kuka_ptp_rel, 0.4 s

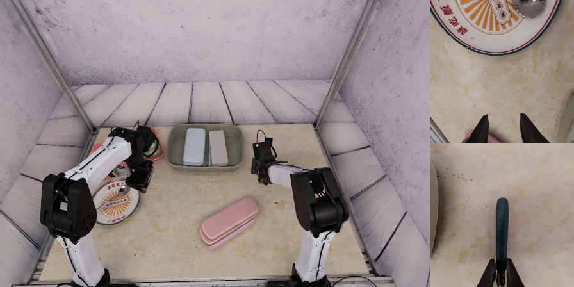R joints 13 109 61 -5 17 18, 460 -259 59, 64 -18 -75, -23 -97 4, 10. L joints -17 109 93 -78 0 -100, 328 206 131, -7 1 -100, 99 -13 -7, 33. Camera -120 -50 890, 65 0 -76, -2 -100 -1

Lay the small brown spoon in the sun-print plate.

R: PTP_REL {A1 4.35, A2 -4.95, A3 -5.17, A4 2.84, A5 -6.87, A6 -7.03}
R: GRIP(0.0)
L: PTP_REL {A1 -0.01, A2 0.20, A3 0.32, A4 -0.13, A5 -0.05, A6 -0.16}
L: GRIP(33.9)
